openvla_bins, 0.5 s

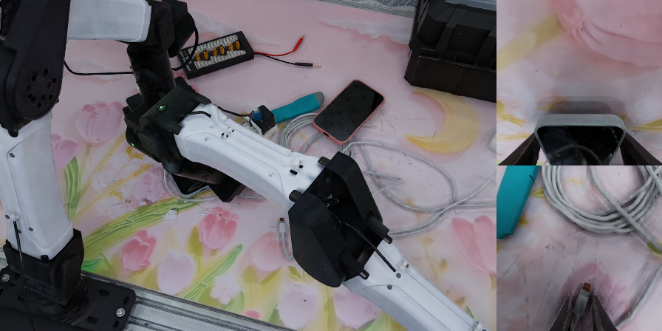R -6 15 818, 47 16 87, 61 65 -45, 17. L -135 -55 852, 7 61 79, 87 -42 25, 74. Camera 720, -1 -52 -85

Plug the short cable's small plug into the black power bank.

127 127 129 129 127 128 51 128 128 128 128 128 128 92
